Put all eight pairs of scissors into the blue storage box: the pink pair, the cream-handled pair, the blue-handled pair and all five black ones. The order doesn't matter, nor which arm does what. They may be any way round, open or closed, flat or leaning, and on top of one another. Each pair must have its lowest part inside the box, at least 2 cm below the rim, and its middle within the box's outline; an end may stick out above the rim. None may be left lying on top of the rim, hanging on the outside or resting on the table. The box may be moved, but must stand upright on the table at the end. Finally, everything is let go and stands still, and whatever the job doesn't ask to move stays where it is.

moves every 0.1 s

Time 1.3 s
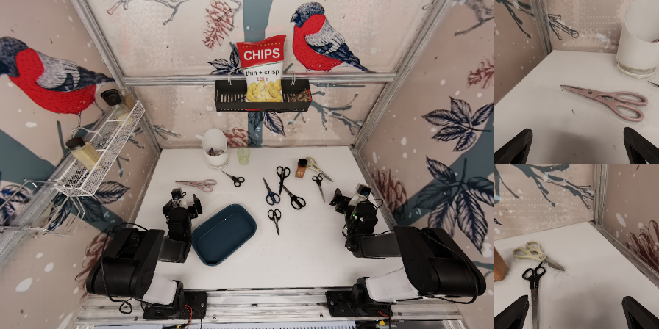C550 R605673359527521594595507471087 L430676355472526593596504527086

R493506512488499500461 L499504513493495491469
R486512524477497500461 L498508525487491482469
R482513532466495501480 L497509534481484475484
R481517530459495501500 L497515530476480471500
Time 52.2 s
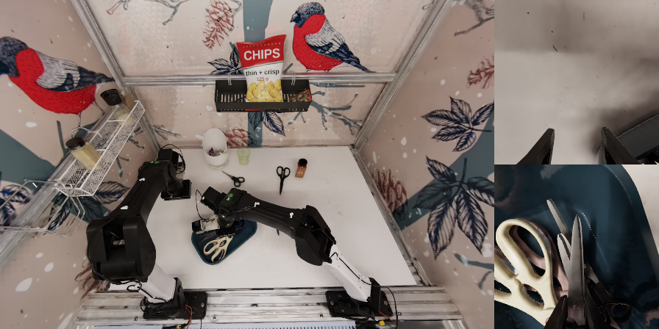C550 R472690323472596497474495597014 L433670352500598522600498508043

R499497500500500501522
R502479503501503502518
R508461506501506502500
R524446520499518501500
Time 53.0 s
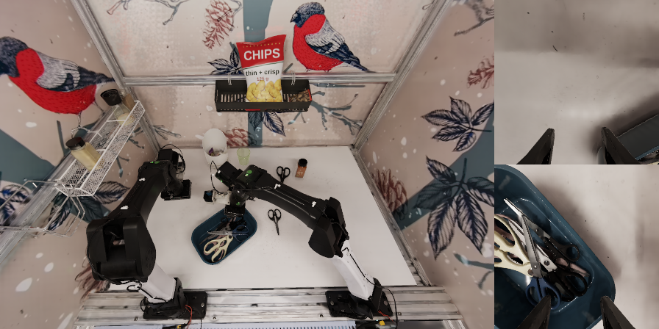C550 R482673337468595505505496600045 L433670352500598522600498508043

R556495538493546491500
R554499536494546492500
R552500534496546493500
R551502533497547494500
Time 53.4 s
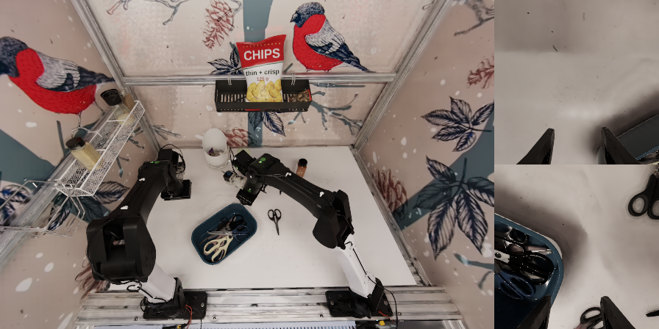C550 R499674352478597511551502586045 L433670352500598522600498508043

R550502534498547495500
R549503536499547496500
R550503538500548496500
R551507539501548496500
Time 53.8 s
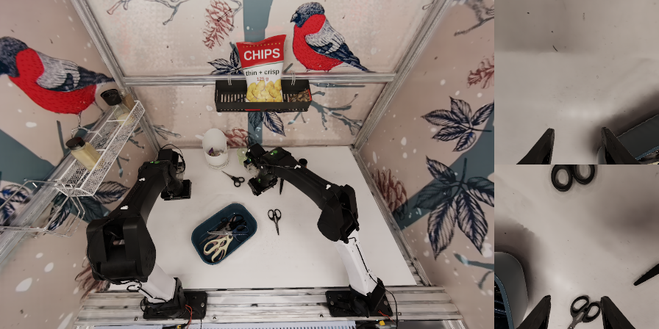C550 R513676363486598516583503555045 L433670352500598522600498508043

R550512540501548496500
R551518543502548496500
R552525546502548496500
R551533546502544496500
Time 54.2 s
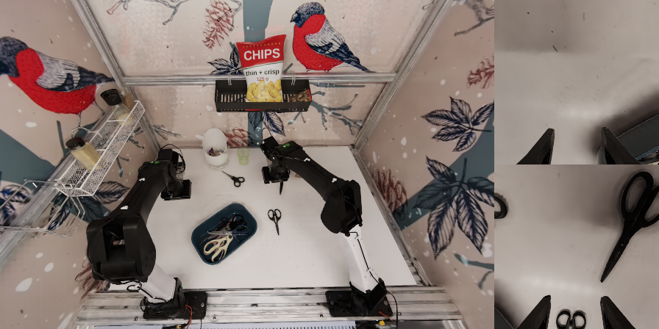C550 R528679377494598521599503513045 L433670352500598522600498508043

R550538543502540496500
R538538532502530496500
R526536524502522496500
R514526514502514496500
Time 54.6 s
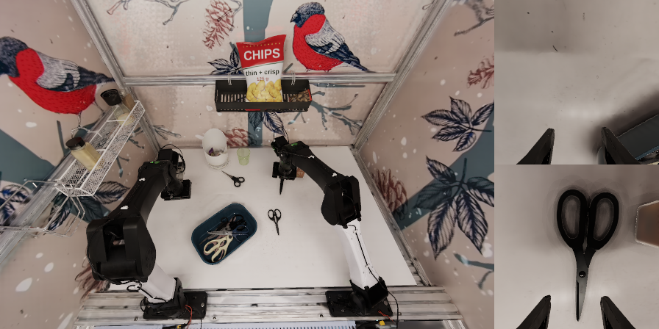C550 R540687387501597524599503484045 L433670352500598522600498508043

R506520505501508496500
R505516500499505495500
R506514499499504494500
R506512499499503494500
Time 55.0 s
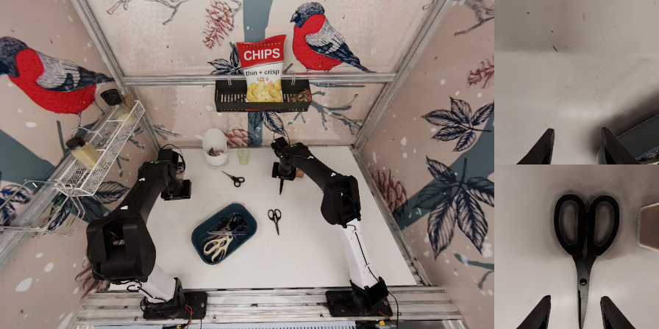C550 R540689388501597525598504481045 L433670352500598522600498508043

R506512499499503494500
R505512498498503495500
R503510498498502496500
R501504498
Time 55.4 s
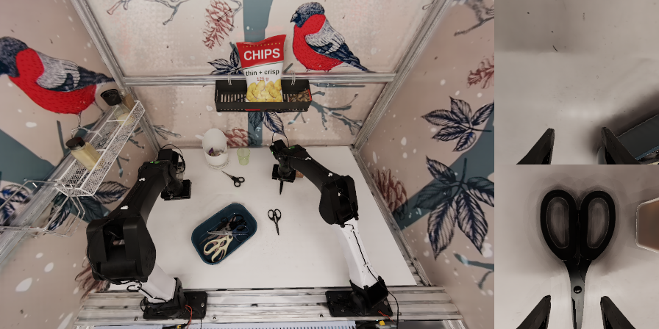C550 R541693388506597523598499478045 L433670352500598522600498508043

R500497499
R500493501
R500494501
R500496500
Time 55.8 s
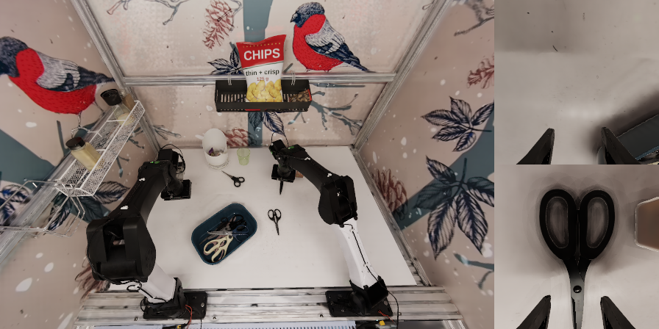C550 R541693388507597523598498478045 L433670352500598522600498508043

R500497500
R500497500
R500498500
R500498501
R500498501
R500498501
R500498501
R500498501
R500498501
R500498501
hold
R499498500
R500501501
R501504501
R501507501500499501500
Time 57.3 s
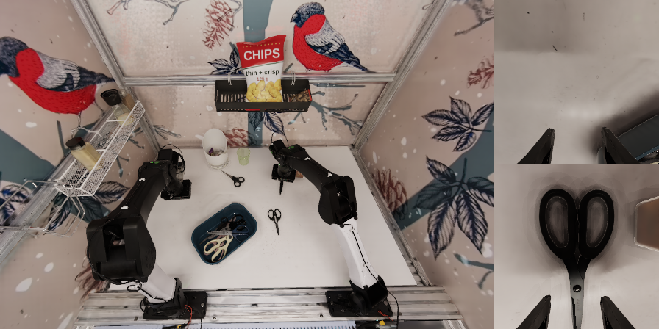C550 R541693388507597523598498478045 L433670352500598522600498508043

R501510501
R501513500
R501514499
R501512499
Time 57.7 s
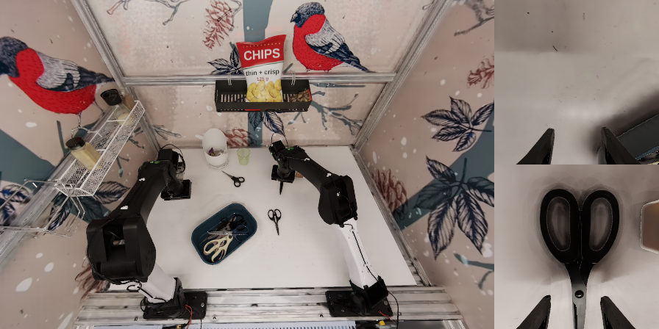C550 R541695388506597524598499479045 L433670352500598522600498508043

R502513498
R502513498
R501514497
R501513497
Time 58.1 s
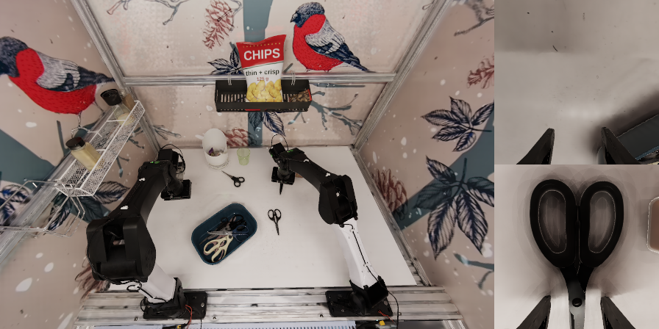C550 R542698388507597523598499479045 L433670352500598522600498508043

R500512497
R501513497
R501516496
R500500500500500500500
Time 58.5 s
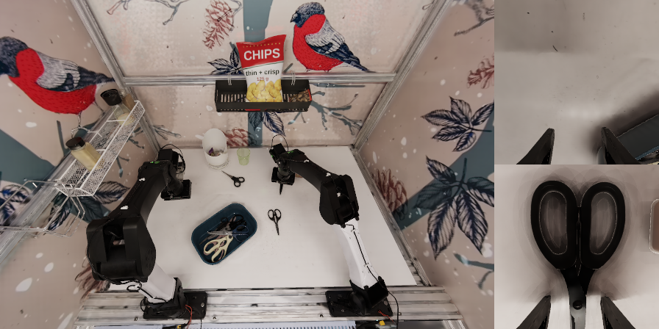C550 R542698388506597525598500479045 L433670352500598522600498509043

hold
hold
R501503499
R502504498499500500460
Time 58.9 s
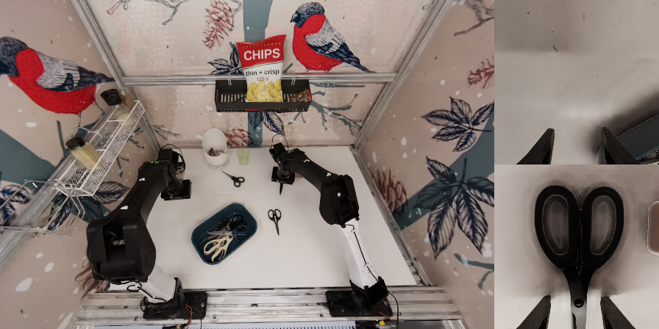C550 R541697389506597525598500479045 L433670352500598522600498509043

R501504499499500500460
R501504499499500500476
R501504499499500500486
R500504499499500500486
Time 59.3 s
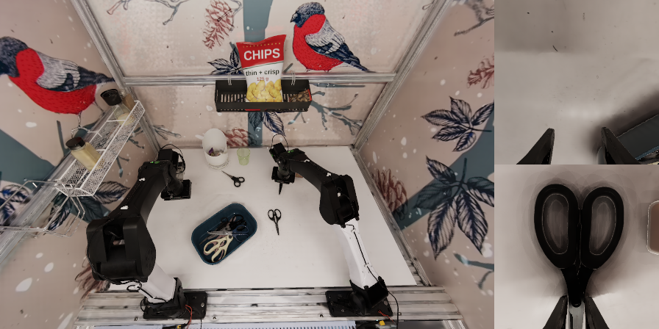C550 R541697389506597525598500479015 L433670352500598522600498509043

R500504499499500500486
R501504499
R500504499
R500504499
R500503499
R500503499
R500503499
R500503499
R500503499
R500503499
R500503499
R500503499
R500503499
R500503499
R501503499
R501503499
R501503499
R501503499
R501503499
R501503499
R501503499
R501503499
R501502499
R499482497501498500490
R497463496503496500490
R482450482502483499490
R467437470502470499490
R455432461502459499490
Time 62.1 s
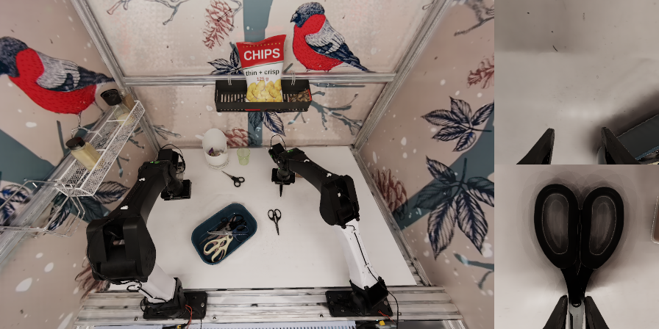C550 R541696385506598521599497488015 L433670352500598522600498509043

R446431458504453500490
R447435461506451501490
R454443463506451501490
R460448466506452501490
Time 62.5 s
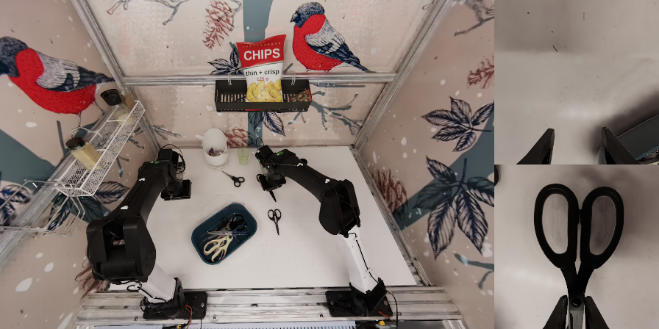C550 R524686372496598519594497534015 L433670352500598522600498509043

R461449467507452502490
R460448467508451504490
R459446466508450505490
R458445466509450507490
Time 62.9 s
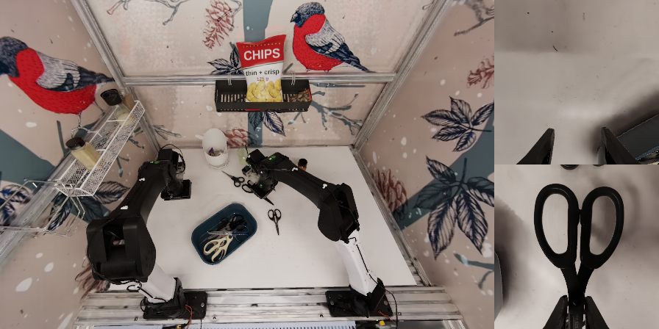C550 R513683360489599513565497576015 L433670352500598522600498509043

R458444466510450508490
R457441466512450511490
R456437466513450513490
R455435464514450515490
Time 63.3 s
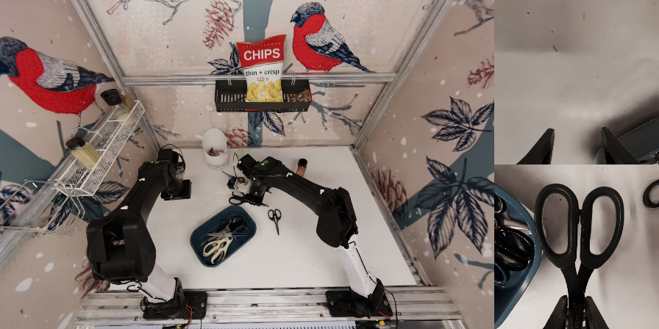C550 R503680350482598507524497597015 L433670352500598522600498509043

R453436459513449516490
R453436452512449516490
R455435449512449516490
R465443443509451514490
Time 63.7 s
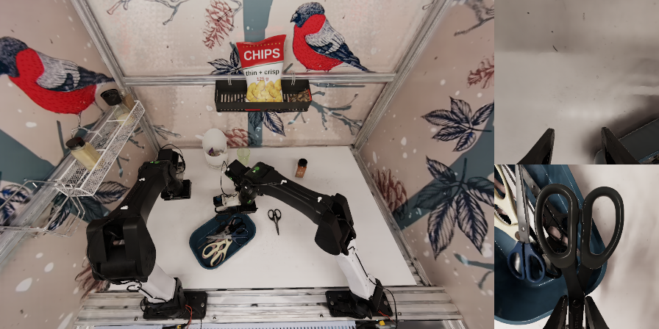C550 R490674337472596499476494597015 L433670352500598522600498509043

R473453437507451512490
R485484448502461507490
R494511461499470502490
R498528479497481498490
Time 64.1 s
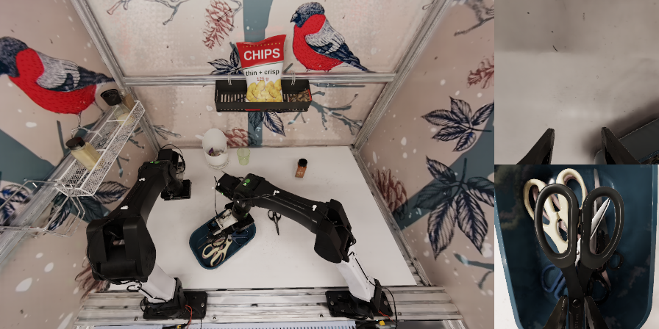C550 R486677322474596487445496583015 L433670352500598522600498509043

R495534491498488498490
R492530497498492498490
R493530497497494497490
R493524498497496498490
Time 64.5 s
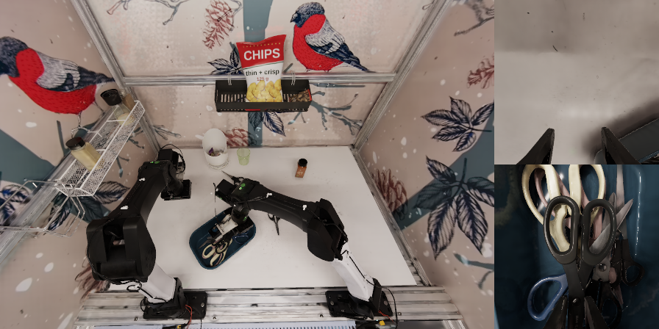C550 R487686321480596483439501579015 L433670352500598522600498509043

R495518497498496499490
R500508498501498498490
R502505498502498497490
R502505498502498497490
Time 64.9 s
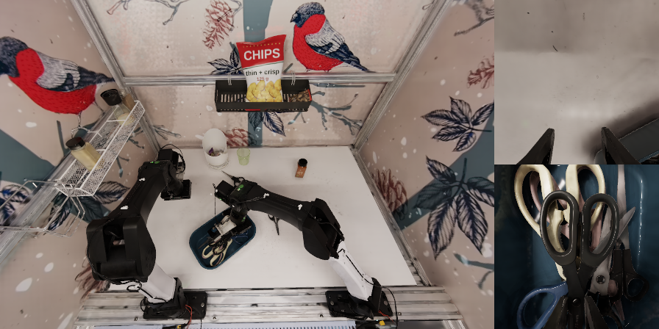C550 R484689321477595479437502578015 L433670352500598522600498509043

R502505498502498497490
R502505498502498497490
R502505498502498497490
R502504498502498497521
R502504498502498497521
R502486500503499499517
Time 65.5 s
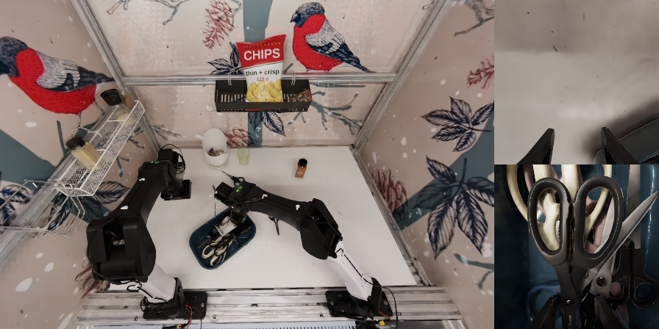C550 R485691322480596480437503578034 L433670352500598522600498509043

R499459501504501504500
R499437514506511508500
R497416527509521513500
R496412548511531518540
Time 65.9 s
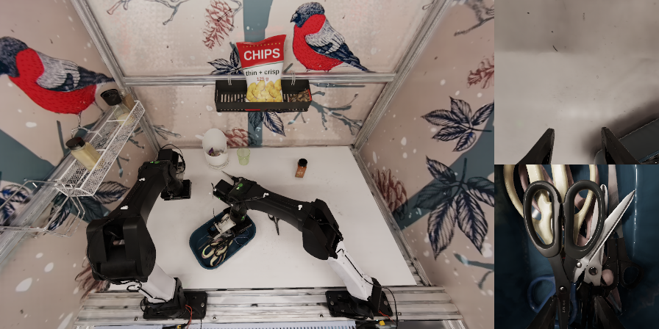C550 R485686324479597486443500582043 L433670352500598522600498509043

R497413564513537521540
R499431575511541522533
R497449578510543522513
R494463576507542523507
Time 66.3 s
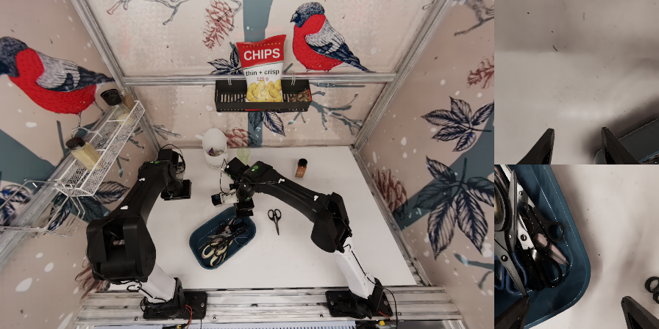C550 R488676346466594505480488597085 L433670352500598522600498509043

R491469576507541525500
R490479576505540527500
R490490577503540527500
R490504578500538527500
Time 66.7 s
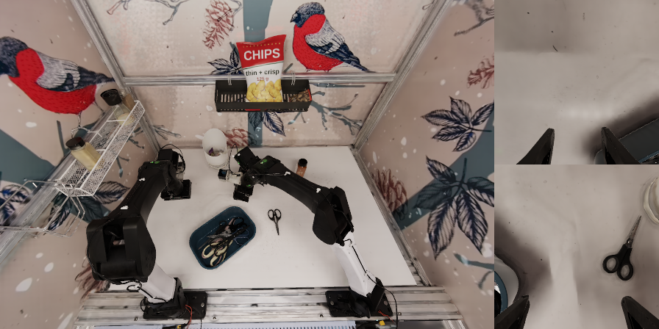C550 R488676364457587522517484597085 L433670352500598522600498509043

R490510580499537528500
R490511572500532527500
R487504564502527526500
R484493547503518521500
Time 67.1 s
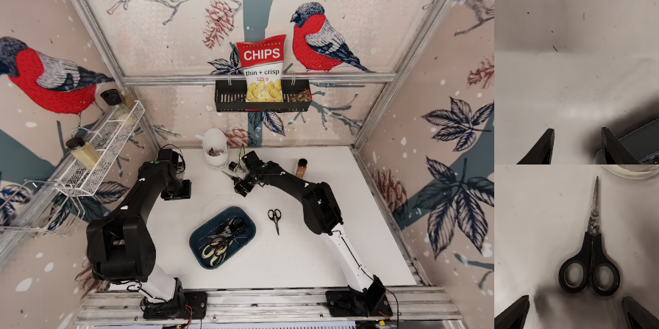C550 R491696385455583532553497585085 L433670352500598522600498509043

R481486534504511517500
R482477522505505513500
R487477514504503510500
R490477510504502508500
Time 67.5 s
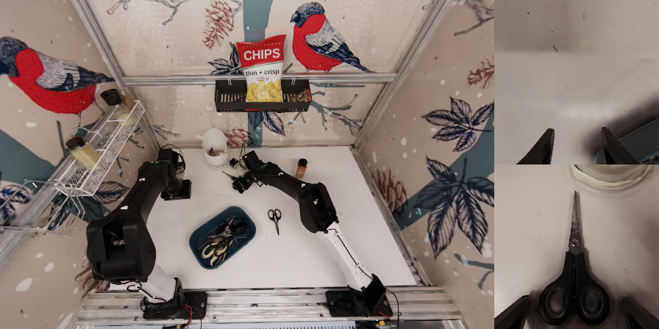C550 R489697390452580536559500581085 L433670352500598522600498509043

R491477509504501507500
R492477509504501507500
R492477509504500506500
R492477509504500506500
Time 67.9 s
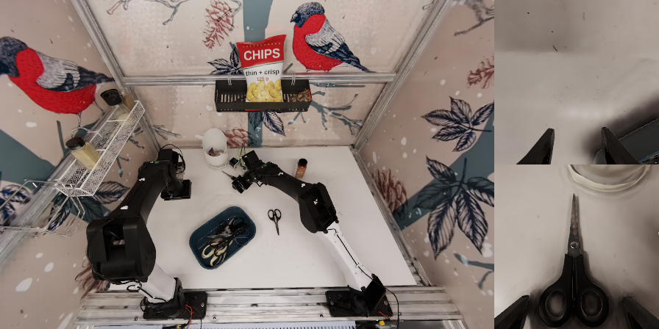C550 R488696390451579537560500580085 L433670352500598522600498509043

R493479508504500506500
R495485505502500504500
R499490502
R500492501
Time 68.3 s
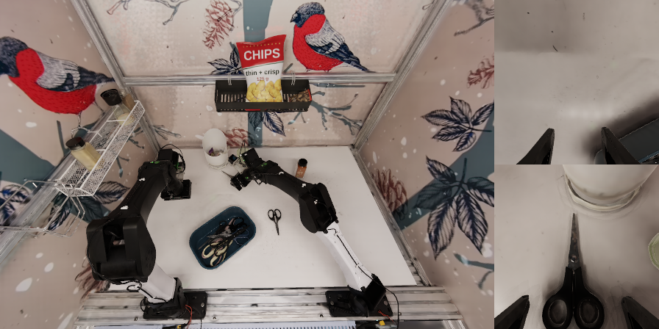C550 R486693392448576538559501580085 L433670352500598522600498509043

R501496500
R501496499
R501496500
R501497500
R501497499
R500497499
R501497499
R501497500
R501496500
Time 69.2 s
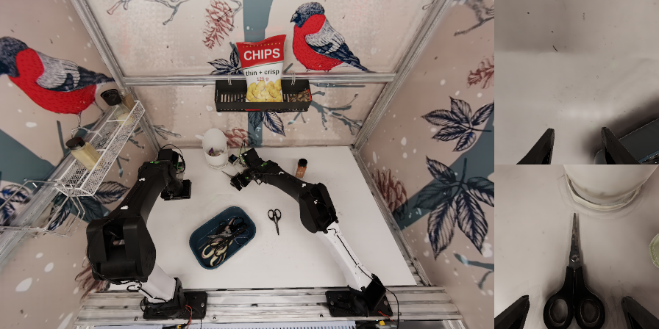C550 R486693392448576538559501580085 L433670352500598522600498509044

R500496500
R500496500
R500496501
R500496501
R500496501
R501498499
R502501498
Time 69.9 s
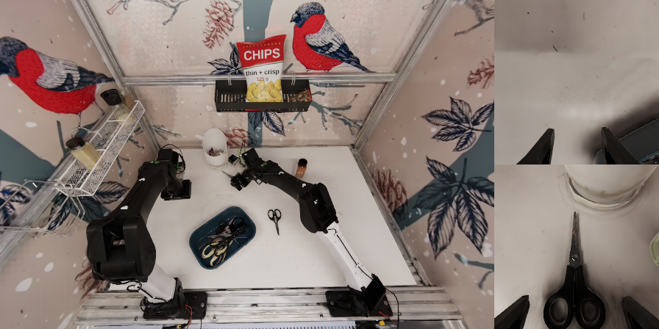C550 R486693391448577537559501580085 L433670352500598522600498509044

R503504496
R503505497
R503506498
R502506499
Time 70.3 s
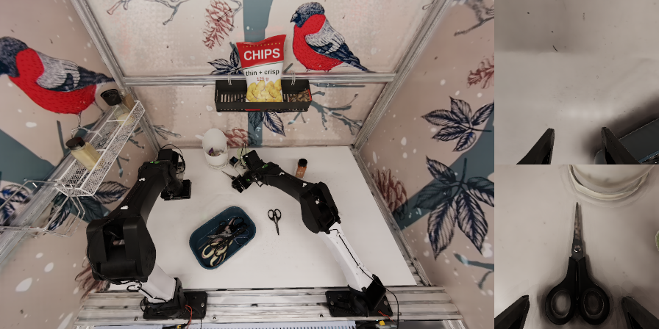C550 R487695389448577537559501581085 L433670352500598522600498509044

R501506499
R500506500
R500506500
R500507500
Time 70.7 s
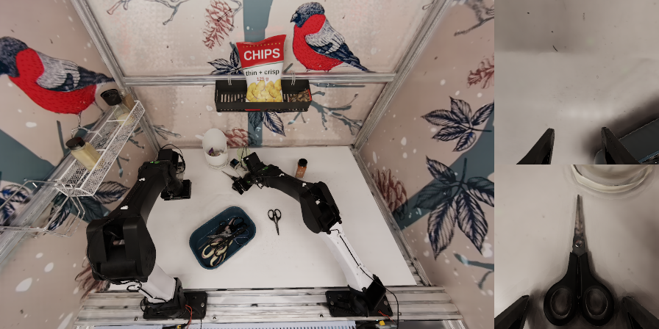C550 R488697389448577537559501581085 L433670352500598522600498509044

R501508499
R502510498
R503513497
R503516497
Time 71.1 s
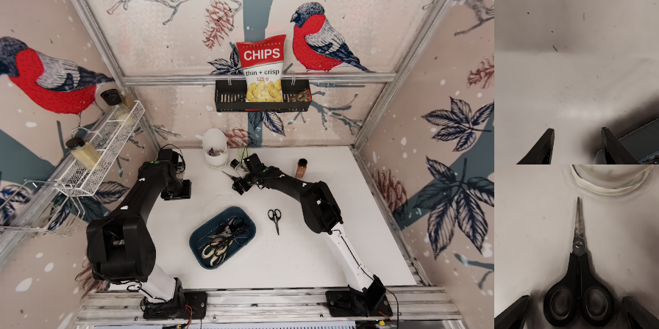C550 R488697389447575539559500581085 L433670352500598522600498509044

R504518496
R504521495
R505524493
R506527493497501498500
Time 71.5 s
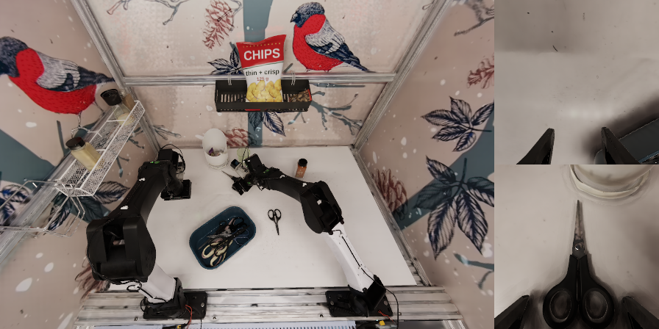C550 R487697389445573540559500581085 L433670352500598522600498509044

R507529492497501498500
R500500500500500500500
R500500500500500500500
hold
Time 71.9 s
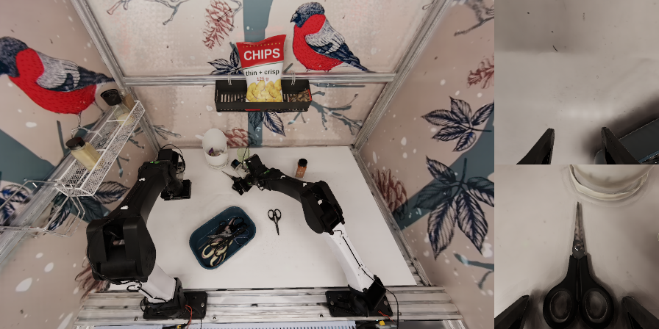C550 R487697389444572541559500581085 L433670352500598522600498509044

hold
R500502500500500500460
R500502500500500500460
R500502500500500500460
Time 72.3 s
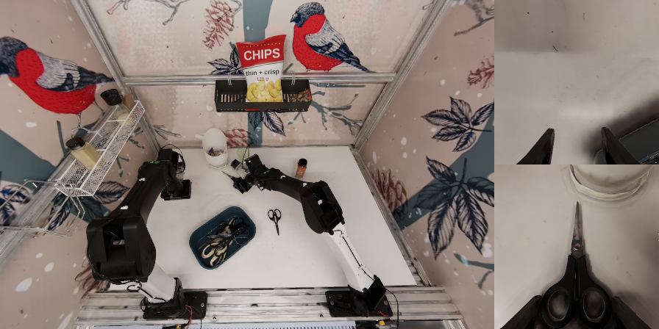C550 R487697389444572541559500581063 L433670352500598522600498509044

R500502500500500500460
R500502500500500500460
R500502500500500500460
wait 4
R502490499
R503479498
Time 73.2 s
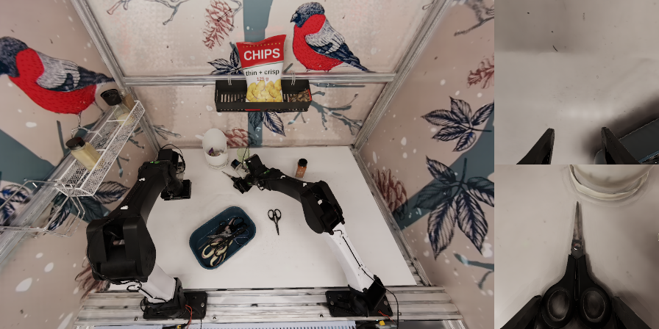C550 R487697389444572541559500581063 L433670352500598522600498509044

R508467493
R513454489
R518452486
R521459483
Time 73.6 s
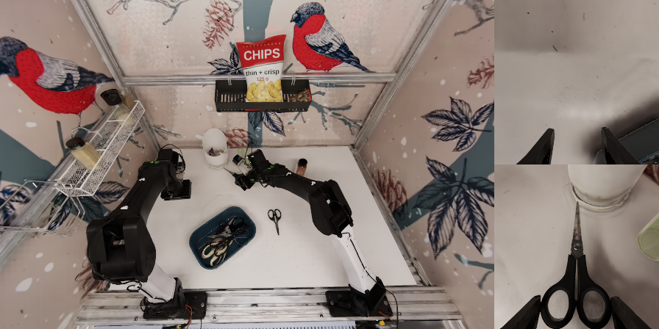C550 R490687387444572541559500580063 L433670352500598522600498509044

R516479487
R509496490
R503505494
R502508494498498498490
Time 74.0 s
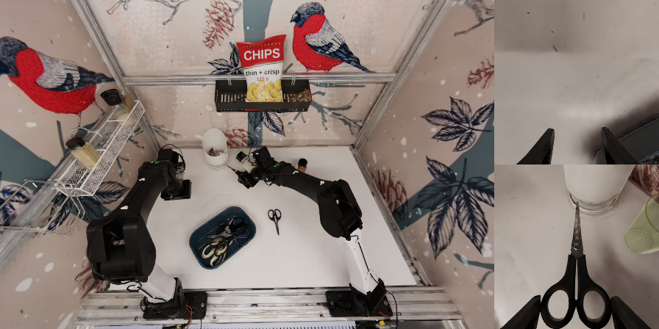C550 R494680386444571543561500580063 L433670352500598522600498509044

R502505495
R502505495
R502504496
R501502497
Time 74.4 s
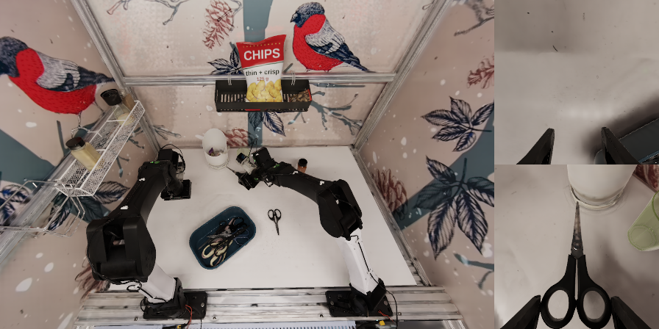C550 R494682385444572541560500580063 L433670352500598522600498509044

hold
hold
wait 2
R503491481500495497490
R506483461499490494490
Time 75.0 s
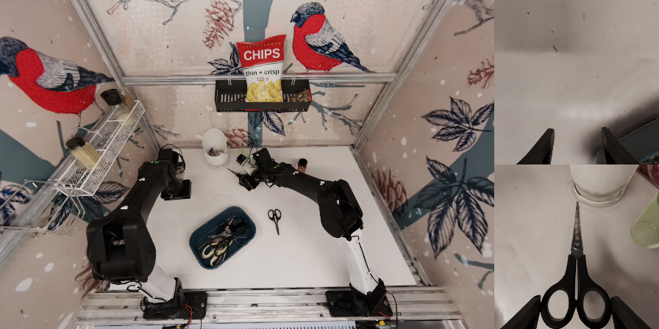C550 R496683382445574539558500582063 L433670352500598522600498509044

R505471438499480491490
R497458424499471489490
R487456416499463489490
R484464411497458487490
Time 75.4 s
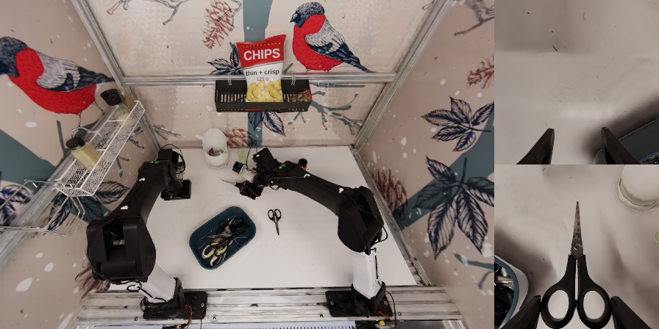C550 R495669360444579524533495594063 L433670352500598522600498509044

R478470412495457488490
R475471413494456490490
R471481419494461493490
R469497424493465494490
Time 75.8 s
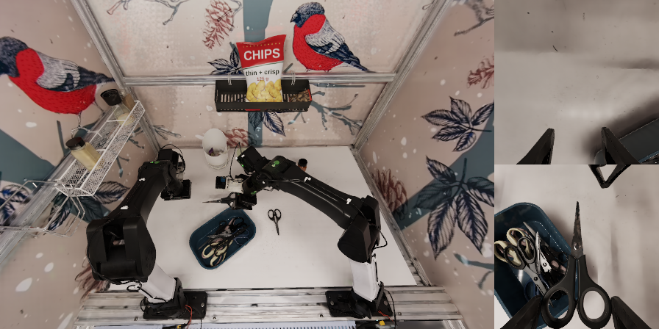C550 R484654336442581501492493599063 L433670352500598522600498509044

R479542446492475492490
R488576466492483492490
R497591485493491493490
R496587498496496496490
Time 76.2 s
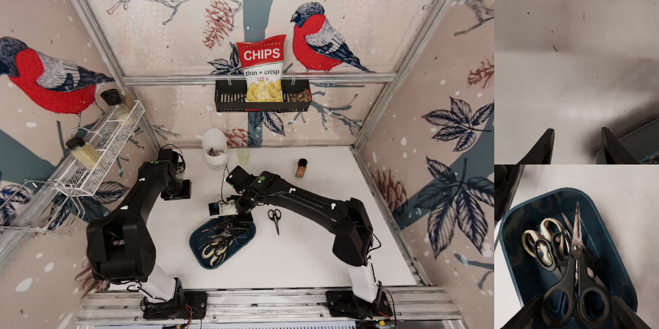C550 R483671323450585485473502596063 L433670352500598522600498509044

R490565504
R488548506501499503490
R489530506501499503490
R491521504
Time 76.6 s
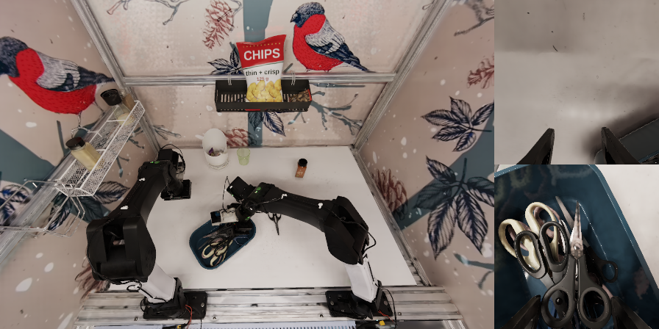C550 R482682323449585485472500596063 L433670352500598522600498509044

R494517502
R497518500
R499519499497500498490
R500519498496500498490
